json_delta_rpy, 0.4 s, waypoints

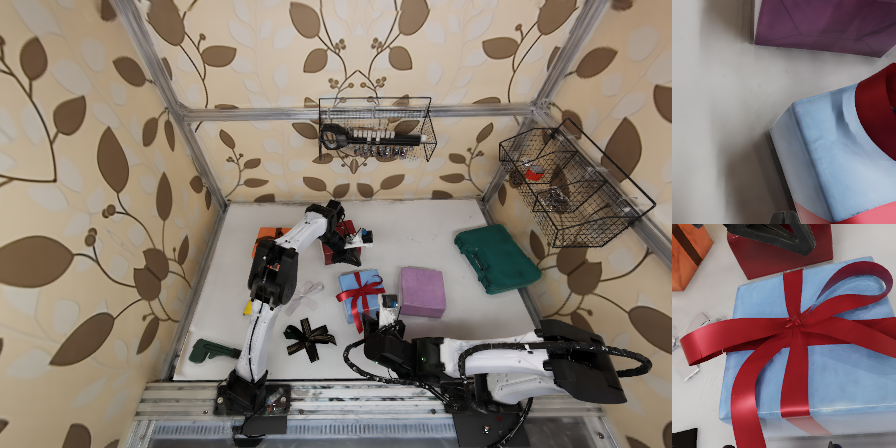R 184 -23 115, 81 31 -50, 18 -94 -29, 41. L 376 5 87, -25 -63 -73, -97 14 21, 0. Camera -109 63 885, 64 1 -77, -1 -100 -2

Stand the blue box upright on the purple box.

{"right": {"position": {"x": 2.6, "y": -0.8, "z": -37.5}, "rotation": {"roll": -0.2, "pitch": 0.1, "yaw": 1.0}, "grip": 0.43}, "left": {"position": {"x": -0.9, "y": -2.8, "z": -9.0}, "rotation": {"roll": 4.0, "pitch": 3.2, "yaw": 12.0}}}
